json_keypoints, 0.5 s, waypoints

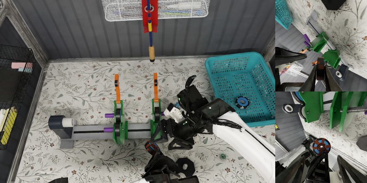R 230 -37 195, -19 69 -70, -5 -72 -69, 79. L 198 -18 165, 79 7 -61, -50 63 -59, 18. Camera -16 -7 924, 53 7 -85, 2 -100 -7
{"right": {"points": [252.8, -119.3, 279.2, 232.9, -0.9, 229.8, 227.6, -72.2, 160.9]}, "left": {"points": [103.1, -25.9, 238.0, 188.5, -6.1, 153.9, 207.5, -30.1, 176.2]}}

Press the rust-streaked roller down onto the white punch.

{"right": {"points": [252.1, -119.2, 278.7, 233.0, -0.6, 229.2, 227.4, -72.0, 160.2]}, "left": {"points": [103.0, -25.7, 240.8, 189.9, -8.7, 158.1, 206.4, -29.3, 177.8]}}
